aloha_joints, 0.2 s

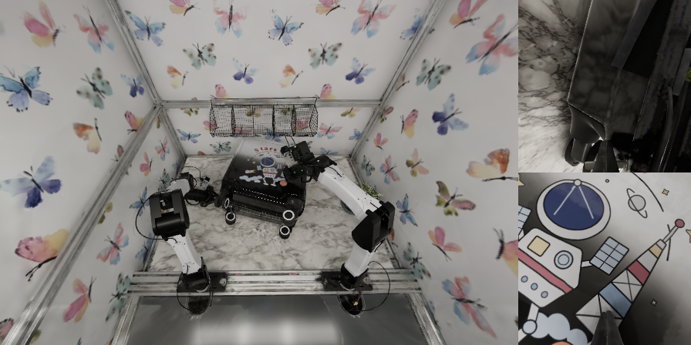R joints 31 104 103 -53 1 0, 408 -69 241, 52 29 -81, 50 -87 1, 0. L joints 15 112 74 -54 53 4, 359 263 94, 18 -77 -61, 10 -60 79, 0. Camera -116 65 897, 63 0 -78, -1 -100 0
[0.253, 1.958, 1.286, -0.940, 0.927, 0.076, 0.00, 0.533, 1.821, 1.795, -0.917, 0.021, -0.004, 0.00]

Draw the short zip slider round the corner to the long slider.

[0.272, 1.858, 1.151, -0.817, 1.007, -0.025, 0.00, 0.536, 1.831, 1.791, -0.908, 0.019, -0.003, 0.00]
